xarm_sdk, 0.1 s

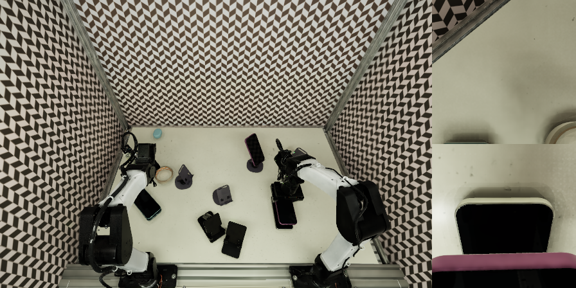R 271 -216 62, -7 0 -100, 0 -100 0, 71. L 367 393 136, 48 49 -72, 71 -71 -1, 93. Camera -112 63 905, 63 0 -78, 0 -100 0
right.set_servo_cartesian([271.2, -216.2, 62.1, 179.9, 4.1, -0.3])
right.set_gripper_position(644)
left.set_servo_cartesian([367.2, 393.1, 135.5, -179.3, -43.6, 44.5])
left.set_gripper_position(841)

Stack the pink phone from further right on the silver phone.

right.set_servo_cartesian([269.8, -217.1, 38.0, 179.7, 4.3, -0.4])
right.set_gripper_position(509)
left.set_servo_cartesian([367.2, 393.0, 135.5, -179.3, -43.5, 44.5])
left.set_gripper_position(847)
